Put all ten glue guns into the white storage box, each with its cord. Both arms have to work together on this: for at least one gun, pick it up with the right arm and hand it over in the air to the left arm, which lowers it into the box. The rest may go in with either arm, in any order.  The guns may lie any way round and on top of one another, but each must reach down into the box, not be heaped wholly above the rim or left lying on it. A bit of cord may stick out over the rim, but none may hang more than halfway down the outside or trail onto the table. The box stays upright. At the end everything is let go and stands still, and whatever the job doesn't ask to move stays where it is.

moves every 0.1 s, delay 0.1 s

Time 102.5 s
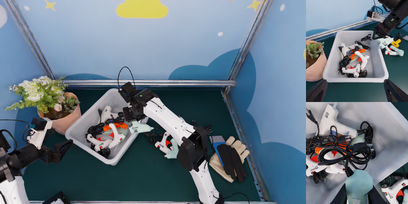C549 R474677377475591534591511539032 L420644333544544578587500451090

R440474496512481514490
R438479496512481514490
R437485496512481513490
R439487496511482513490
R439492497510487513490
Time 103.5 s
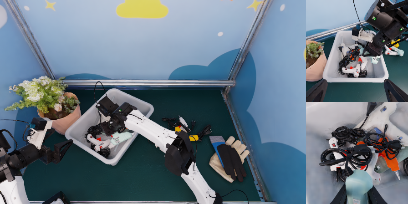C549 R448685366462588529575511565032 L420644333544544578587500451090

R455520504506500512490
R460519503505500510490
R465513505506500511490
R470504508507501512490
R472500510507502512490
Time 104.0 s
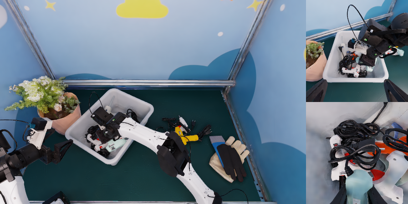C549 R442698363461588527574512566032 L420644333544544578587500451090

R473496512507502512490
R475496511507501511490
R476498510507501510490
R477499509506501509490
R478500508506501509490
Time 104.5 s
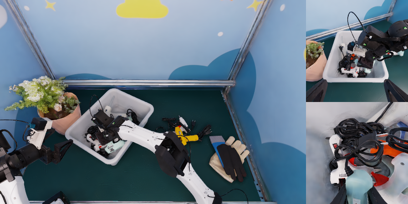C549 R440702364459586528574514566032 L420644333544544578587500451090

R478501508506501508490
R479503507506501508490
R479500507505500508490
R480499507505500507490
R480497506505500507490
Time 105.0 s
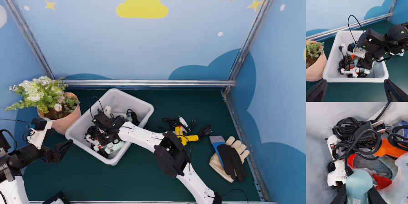C549 R440704364458586529574514565032 L420644333544544578587500451090

R480497506505500507490
R480497506505500507490
R480497506505500507490
R480496506505500507490
R481496506505500507490
R481495506505500507490
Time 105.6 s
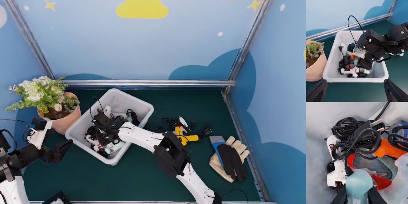C549 R440704364458586530575514565032 L420644333544544578587500451090

R490498503502500504490
R500500500500500500490
R500500500500500500516
R499500500500500500516
R499500500500500500515
R497497501
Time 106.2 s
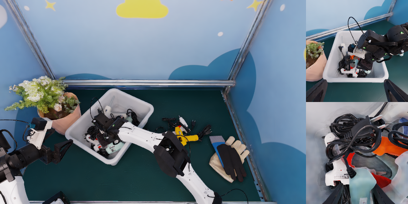C549 R441706363460587529575513565046 L420644333544544578587500451090

R495493502501500503500
R494491503502500503500
R500469505502500503500
R505446508501500503500
R517441509501502503500
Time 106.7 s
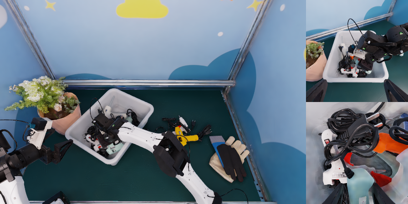C549 R441703363461588528575512565046 L420644333544544578587500451090

R529446508500502502500
R544460506498503499500
R537467504498503500500
R536466503499502501500
R536466501499502502500
